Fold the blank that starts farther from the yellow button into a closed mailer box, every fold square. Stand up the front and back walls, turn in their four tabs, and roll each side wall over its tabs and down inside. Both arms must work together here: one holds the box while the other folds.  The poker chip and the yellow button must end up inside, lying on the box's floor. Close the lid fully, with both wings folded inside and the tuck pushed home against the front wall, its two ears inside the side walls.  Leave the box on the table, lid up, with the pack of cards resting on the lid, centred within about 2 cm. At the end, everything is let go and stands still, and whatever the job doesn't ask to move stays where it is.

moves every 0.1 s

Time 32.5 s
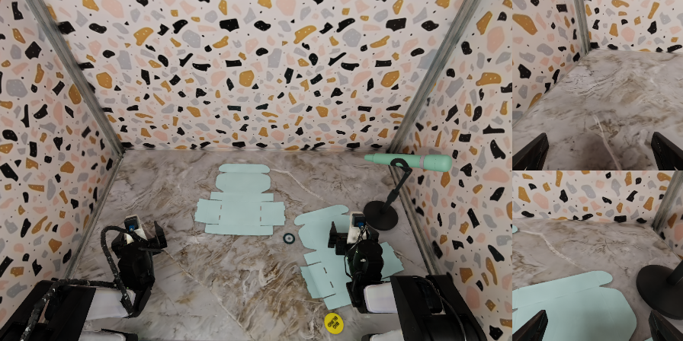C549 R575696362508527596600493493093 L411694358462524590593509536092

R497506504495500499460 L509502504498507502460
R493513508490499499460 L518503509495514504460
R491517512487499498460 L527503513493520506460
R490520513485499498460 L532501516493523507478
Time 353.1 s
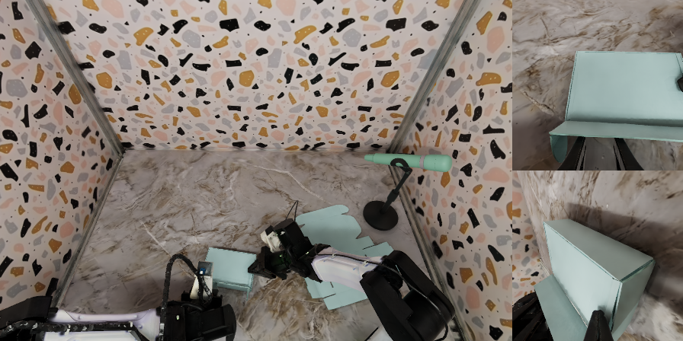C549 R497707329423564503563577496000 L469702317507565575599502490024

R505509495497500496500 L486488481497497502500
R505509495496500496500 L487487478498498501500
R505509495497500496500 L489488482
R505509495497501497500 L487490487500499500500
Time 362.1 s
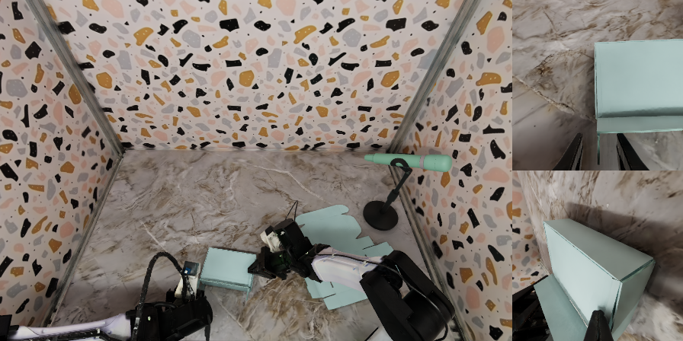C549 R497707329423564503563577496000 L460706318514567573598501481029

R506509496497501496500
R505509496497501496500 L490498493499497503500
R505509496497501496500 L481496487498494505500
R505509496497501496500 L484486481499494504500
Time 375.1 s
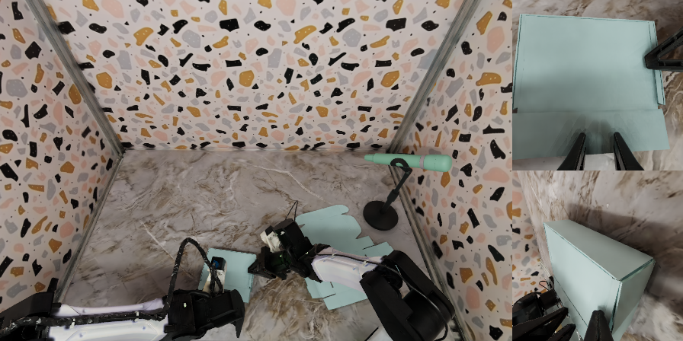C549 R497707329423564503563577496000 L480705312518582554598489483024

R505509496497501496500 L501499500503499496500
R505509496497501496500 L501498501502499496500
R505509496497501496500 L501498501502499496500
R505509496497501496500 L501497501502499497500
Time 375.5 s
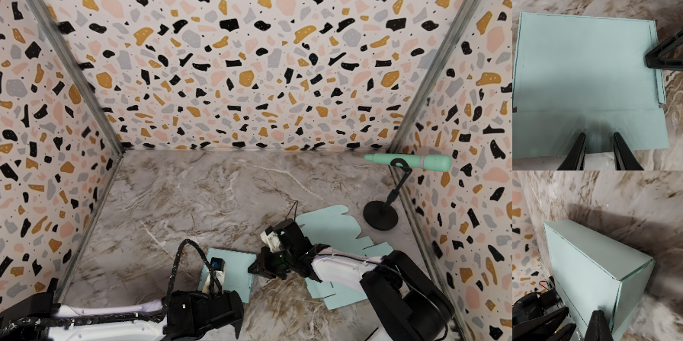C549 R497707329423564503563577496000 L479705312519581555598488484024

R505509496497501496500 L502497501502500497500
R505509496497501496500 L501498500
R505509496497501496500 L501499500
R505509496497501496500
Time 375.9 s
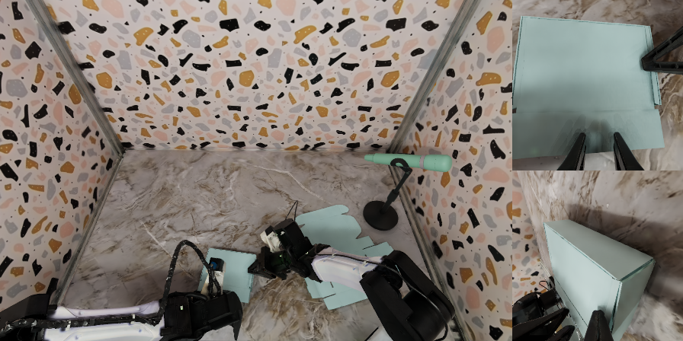C549 R497707329423564503563577496000 L480705312521580556598486483024

R505509496497501496500
R506509496497501496500
R506509496497501496500
R505509496497501496500 L501501500
R505509496497501496500 L501502500
R505509496497501496500 L501503500
R505509496497501496500 L501505500
R505509496497501496500 L500507500500499500500
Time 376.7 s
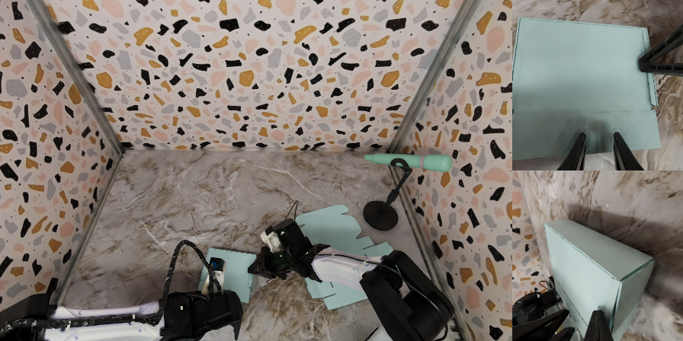C549 R497707329423564503563577496000 L481704313522580556597484483024

R505509496497501496500 L499509499
R505509496497501496500 L498510499
R505509496497501496500 L499510499
R505509496497501496500 L499510500
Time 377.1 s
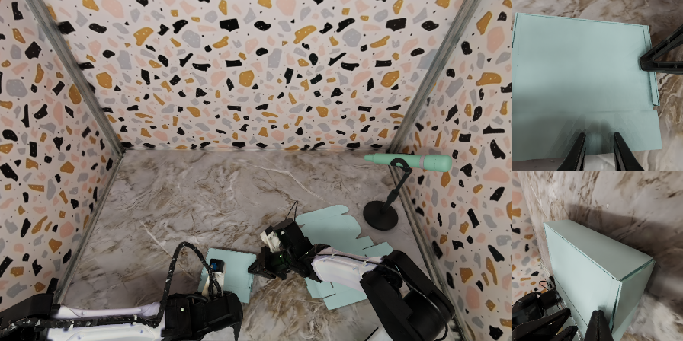C549 R497707329423564503563577496000 L481706312523579557597484484024

R506509496497501496500 L499510500
R505509496497501496500 L498511500
R505509496497501496500 L498511500
R505509496497501496500 L498512499
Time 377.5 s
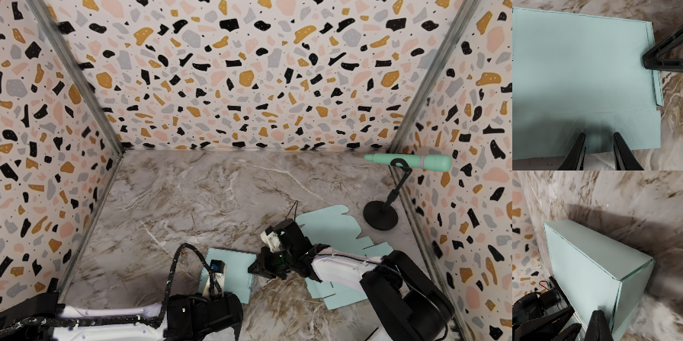C549 R497707329423564503563577496000 L481707312523579557597484484024

R505509496497501496500 L498512499499499503500
R505509496497501496500 L497510499499499503500
R505509496497501496500 L498508499
R505509496497501496500 L498505500
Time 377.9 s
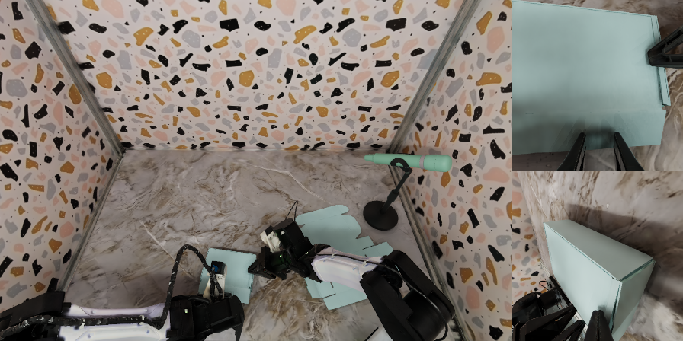C549 R497707329423564503563577496000 L481709312521580556598485484024

R506509496497501496500 L498505500
R506509496497501496500 L498505500
R505509496497501496500 L498505500
R505509496497501496500 L498504500
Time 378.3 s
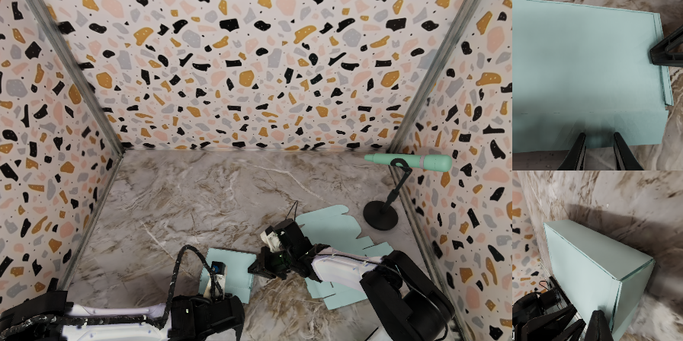C549 R497707329423564503563577496000 L481710312521580556598486485024

R505509496497501496500 L498502500
R505509496497501496500
R505509496497501496500
R505509496497501496500
R505509496497501496500
R505509496497501496500
R506509496497501496500 L500501500
R505509496497501496500 L501502500
R505509496497501496500 L501503501500501500500
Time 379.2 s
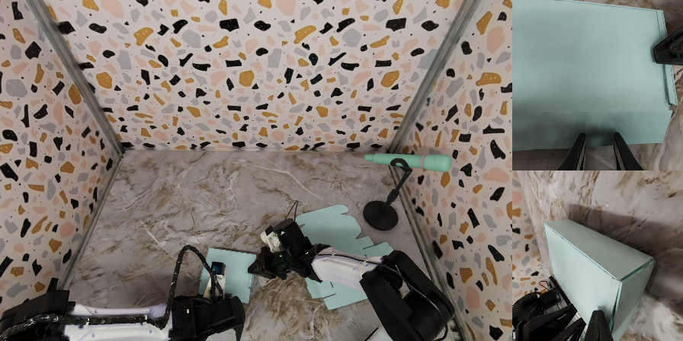C549 R497707329423564503563577496000 L480710312520580556598486485024

R505509496497501496500 L501504502
R505509496497501496500 L501504503
R505509496497501496500 L502504503
R505509496497501496500 L502505505
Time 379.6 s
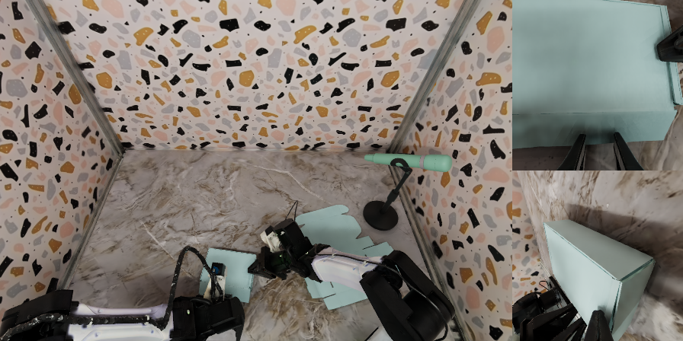C549 R497707329423564503563577496000 L480712312520580556598486484024

R505509496497501496500 L501505507
R505509496497501496500 L501504505
R505509496497501496500 L502502503
R505509496497501496500 L503500501
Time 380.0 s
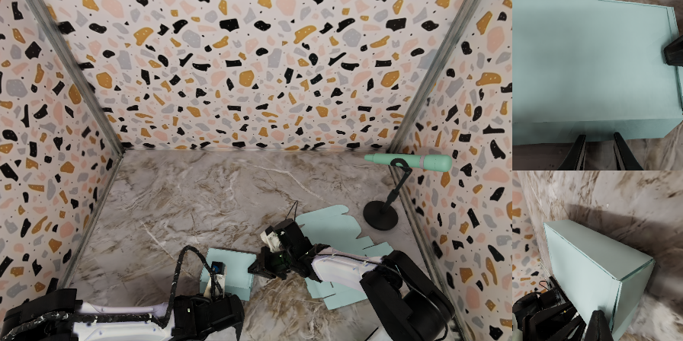C549 R497707329423564503563577496000 L480713314520580557598486485024

R505509496497501496500 L502500501
R505509496497501496500 L502501501
R506509496497501496500 L502501501
R506509496497501496500 L502501500
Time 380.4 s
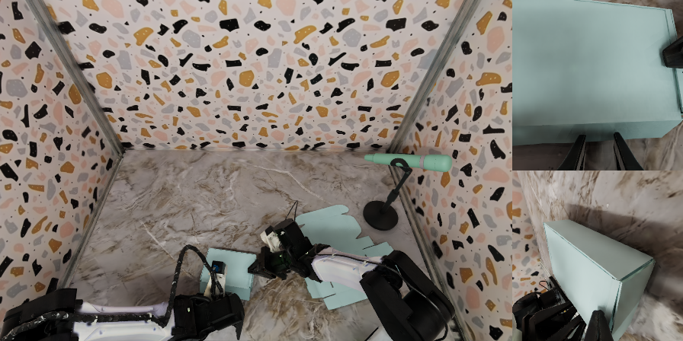C549 R497707329423564503563577496000 L480713314520580557598486484024

R505509496497501496500
R505509496497501496500
R505509496497501496500
R505509496497501496500
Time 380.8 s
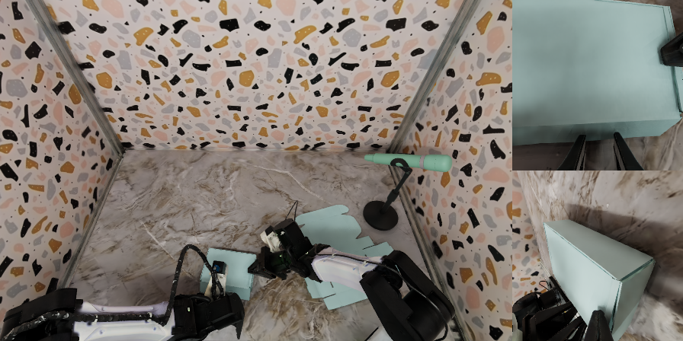C549 R497707329423564503563577496000 L481713314521580556598486483024

R505509496497501496500
R505509496497501496500
R506509496497501496500 L501500502
R506509496497501496500 L502500504
R505509496497501496500 L502500506
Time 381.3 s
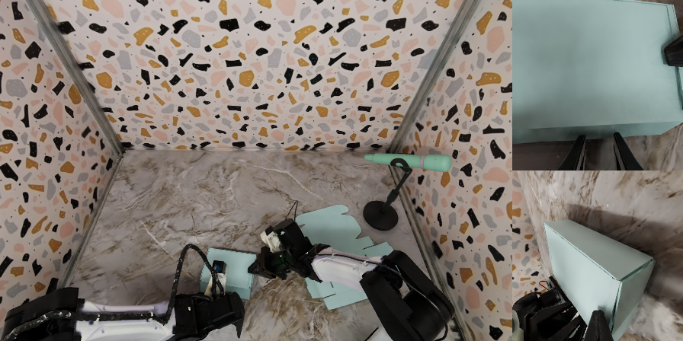C549 R497707329423564503563577496000 L480714314520581556598487484024

R505509496497501496500 L503499508
R505509496497501496500 L504497509500501499500
R505509496497501496500 L505496510
R505509496497501496500 L505495510
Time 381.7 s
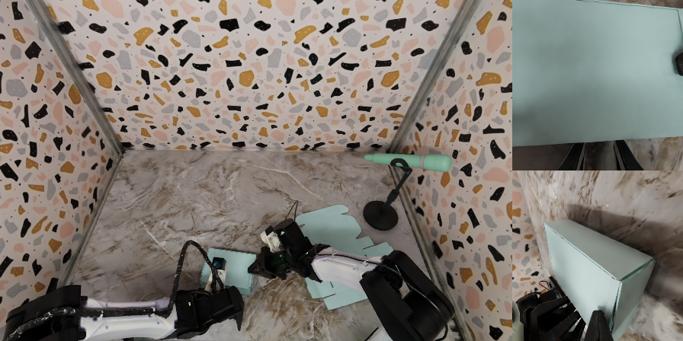C549 R497707329423564503563577496000 L479714317519581555598487484024

R505509496497501496500 L506493510
R505509496497501496500 L507492511501500498500
R505509496497501496500 L508491509
R505509496497501496500 L509491508502500498500
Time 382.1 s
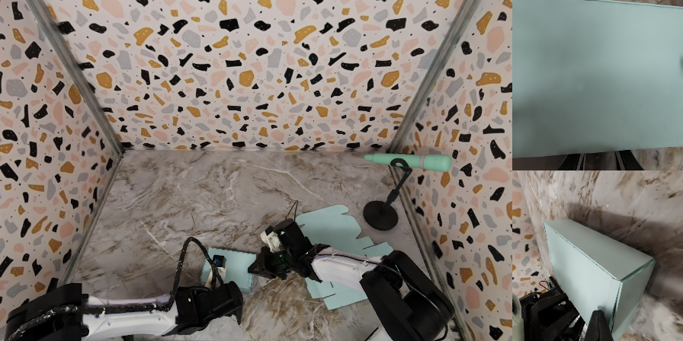C549 R497707329423564503563577496000 L479715318519582553598488484024

R505509496497501496500 L509489508503500498500
R505509496497501496500 L509489508503499497500
R505509496497501496500 L509489508503499497500
R506509496497501496500 L509489508503499497500
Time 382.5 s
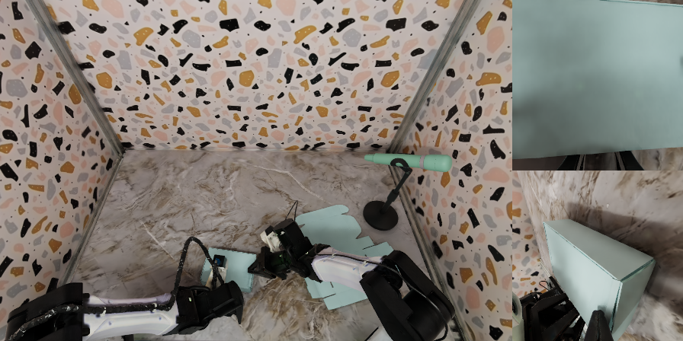C549 R497707329423564503563577496000 L479715318519583553598489483024

R505509496497501496500 L509489507504499497500
R505509495496501496500 L507490507504499497500
R505509495496500496500 L505492506503499497500
R505509495496500496500 L505493505503499497500
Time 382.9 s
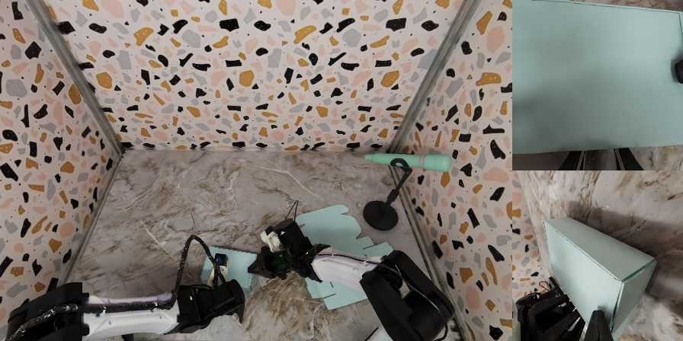C549 R497707329423564503563577496000 L480714318519582553598488483024

R505509495496500496500 L504494505503499497500
R505508495496500497500 L504494505503499498500
R505508495496500497500 L504494505503499498500
R505509495496500496500 L504495504503499498500
R505509494496500496500 L502497503
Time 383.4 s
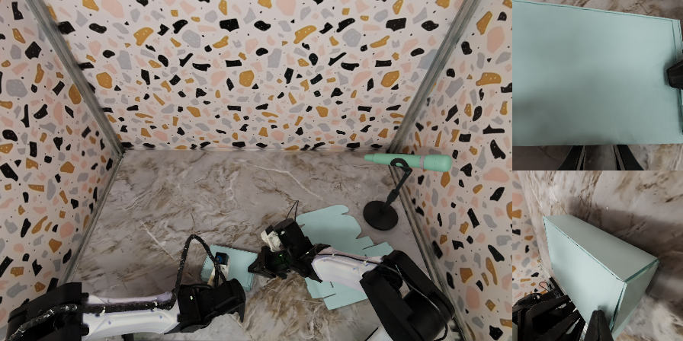C549 R497707329423564504563577496000 L481713319520581555598487483024

R505509494496500496500 L501498501
R505509493496500497500
R505508493496500497500
R505509493496500497500
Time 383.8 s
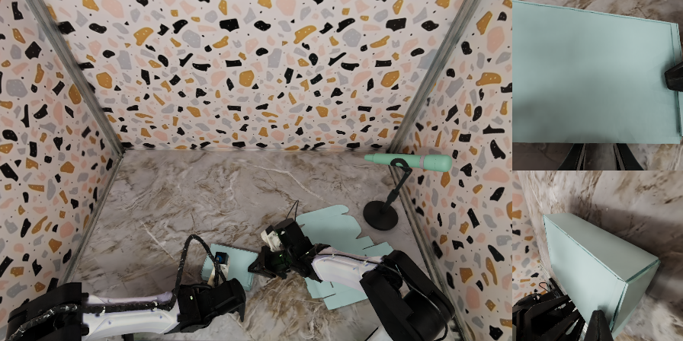C549 R497707330423564504564577496000 L481713320520581556598487483024

R505509493496500496500
R505509493496500497500
R505509493496500497500
R505509493496500497500 L498501495499502500500
R505509492495500496500 L497501491499505500500
R505509492495500496500 L490500483499505501500
R505509493496500496500 L482502475497504504500
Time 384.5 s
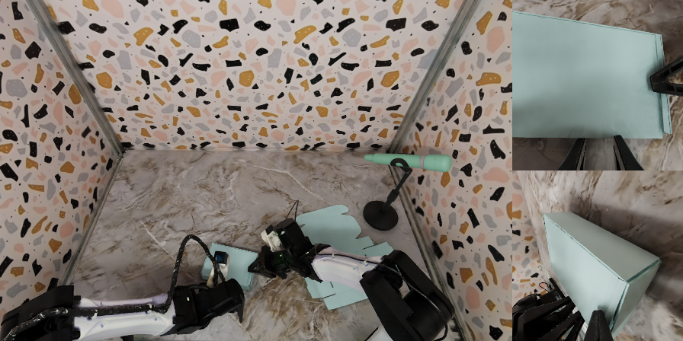C549 R497707330423564504564577496000 L483709320525577558597483482024

R505509493496500497500 L479509476496503507500
R505509493496500497500 L474515471493502510500
R505509492496500497500 L469520469491501513500
R505509492495500496500 L468519467490501514500
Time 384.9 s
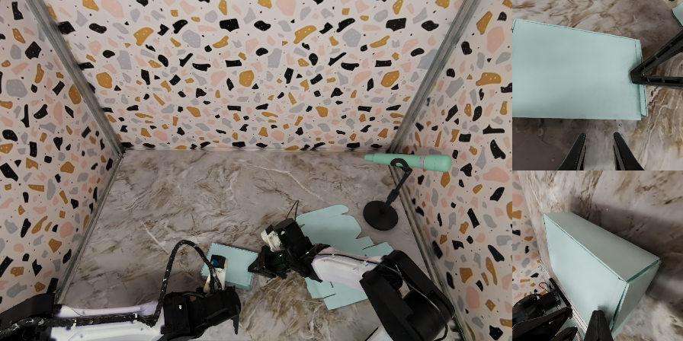C549 R497707330423564504564577496000 L483705316528575560596479481024

R505509492495500496500 L468518471491501514500
R505509492495500496500 L476516473492503512500
R505509493496500496500 L485511474493505510500
R505509493496500497500 L486512478493505509500
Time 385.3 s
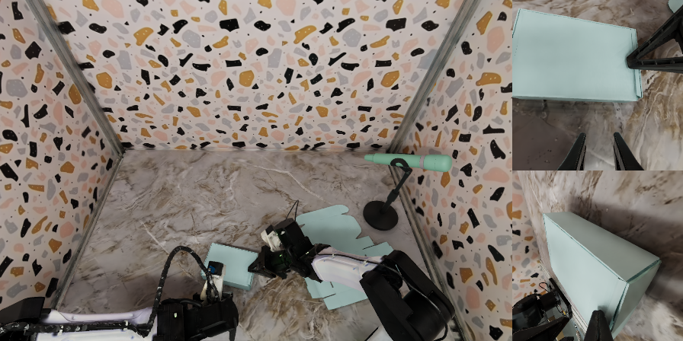C549 R497707330423564504563577496000 L482703311529575559596479479024

R505509493496500497500 L484514483493504510500
R505508493496500497500 L482516487493503510500
R505509492495500496500 L482517488493502511500
R505509492495500496500 L482517488493502511500
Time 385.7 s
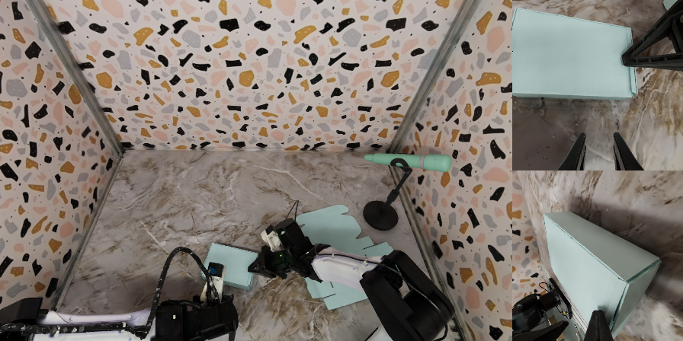C549 R497707330423564504563577496000 L482703310530575559595479478024

R505509492496500497500 L482517488493503511500
R505509493496500497500 L484516489494503510500
R505509493495500496500 L487514490494503508500
R505509492495500496500 L489512491495502507500
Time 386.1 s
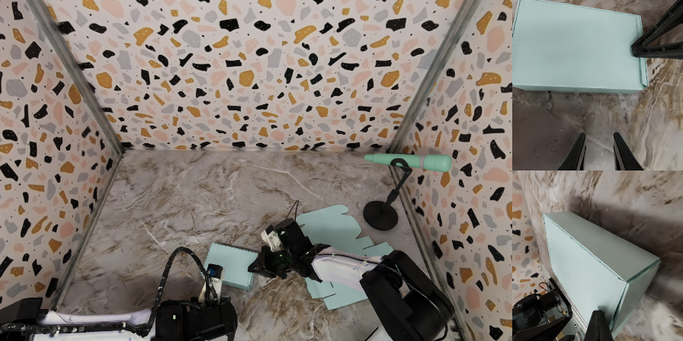C549 R497707330423564504563577496000 L480704309527578557596482478024

R505509493496500497500 L491510494497501505500
R505509493496500497500 L493507496498501504500
R505509493496500496500 L496505498
R505509492495500496500 L497504499
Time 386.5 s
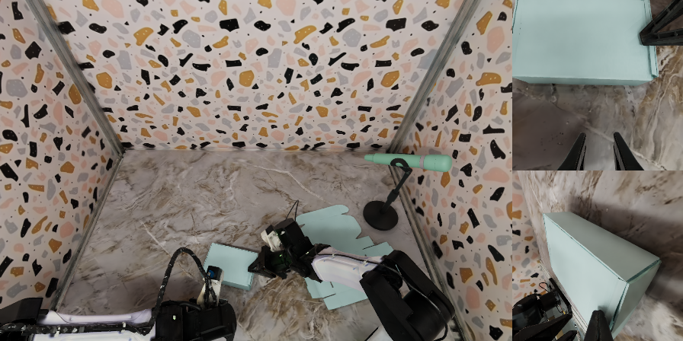C549 R497707330423564504563577496000 L478706307525581554596486477024

R505509492495500496500 L498502500
R505509493496500497500
R505509493496500497500
R505509492495500496500
R505509492495500496500
R504506492494500496500 L485499499499501504500
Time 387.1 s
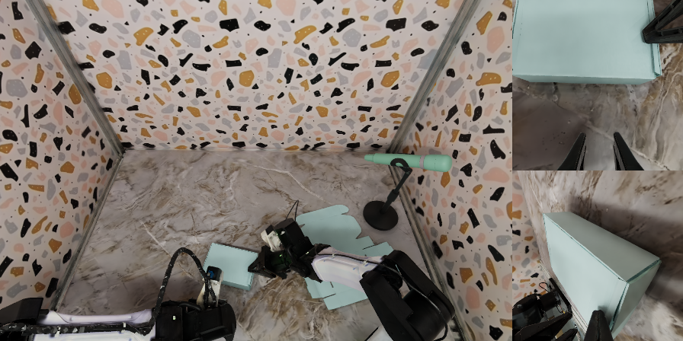C549 R497707330423564504563577496000 L477707307524581554596487477024

R502503492493501495500 L471498496497503508500
R502502492493501494500 L468497495497503508500
R507496488493499494500 L463492496497503506500
R512489485493497495500 L459490497497503505500
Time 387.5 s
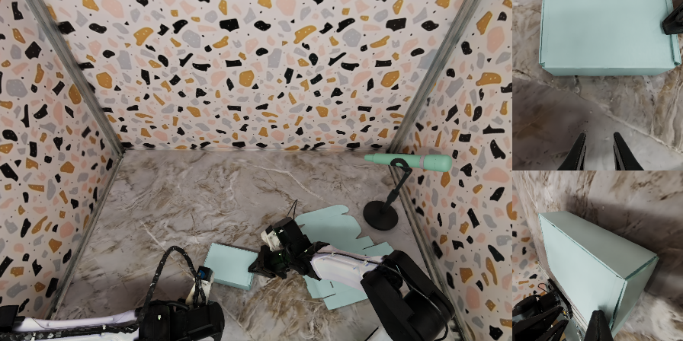C549 R497707329425567502566574493000 L469705306522583552596491475024

R515483483494496496500 L456488498496502505500
R520479488496499494500 L456486498497502504500
R521474494500502493500 L456486497496503504500
R522470501503505492500 L456486496497503503500
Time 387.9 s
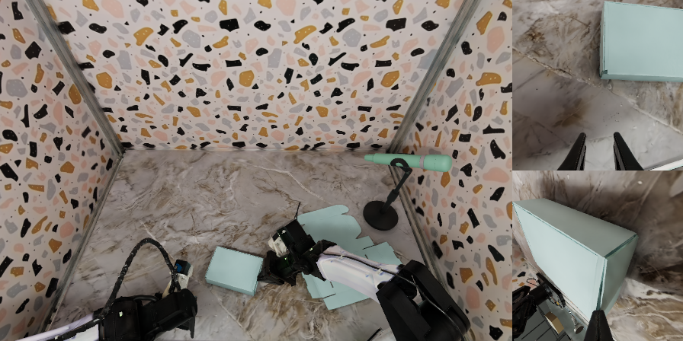C549 R505707322434575495575564486000 L456699308522583551597489477024

R519467505506506492500 L456486496497503503500
R515463510509506493500 L458485496497504503500
R513463511510506493500 L460483496497505502500
R512464509510507492500 L463479495497507502500
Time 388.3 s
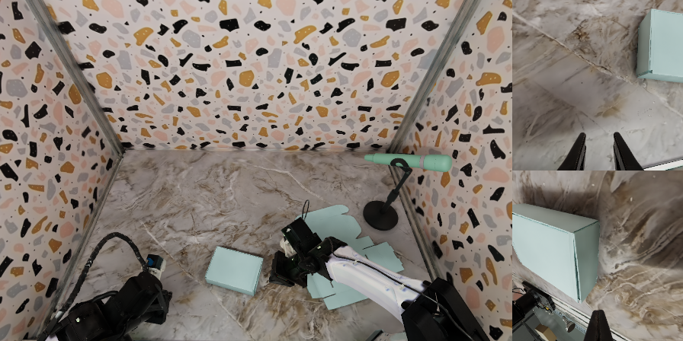C549 R513703321447585500583552481000 L439695309517585551598490485024

R511465507510508492500 L467476495499510501500
R509466507510508493500 L473477494499513501500
R508467503510510491500 L490483494501516500500
R509467500511512488500 L507486496503519499500
